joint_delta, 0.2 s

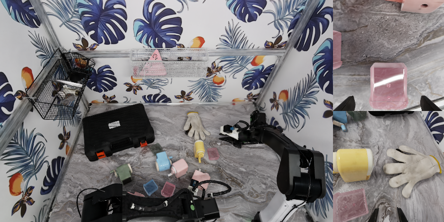R joints -8 102 68 -30 -51 -82, 406 -234 124, 38 73 -57, 92 -23 32, 21. L joints -83 102 67 -47 -17 -60, 97 -32 56, 31 -9 -95, -35 -94 -2, 76. Camera -96 56 872, 67 -1 -74, -2 -100 0

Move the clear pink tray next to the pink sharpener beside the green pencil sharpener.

R500500500500500500499 L512521481549498509501
